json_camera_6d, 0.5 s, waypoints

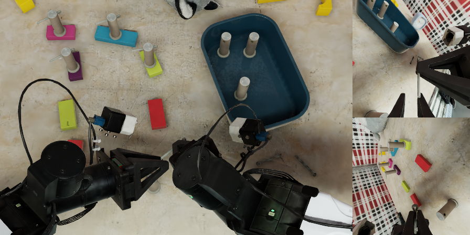R 7 51 737, -42 -37 83, 41 73 54, 3. L -30 79 749, 86 -21 46, 50 30 -81, 15. Camera 853, 0 -36 -93
{"right": {"position": [0.007, 0.051, 0.737], "rotation": [0.807, -0.568, 0.158, 0.411, 0.734, 0.541], "gripper": 0.003}, "left": {"position": [-0.030, 0.079, 0.749], "rotation": [-0.026, -0.930, -0.366, 0.504, 0.304, -0.808], "gripper": 0.015}}

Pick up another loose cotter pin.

{"right": {"position": [0.008, 0.051, 0.738], "rotation": [0.807, -0.569, 0.159, 0.413, 0.735, 0.537], "gripper": 0.000}, "left": {"position": [-0.023, 0.068, 0.740], "rotation": [-0.047, -0.923, -0.383, 0.492, 0.312, -0.813], "gripper": 0.015}}
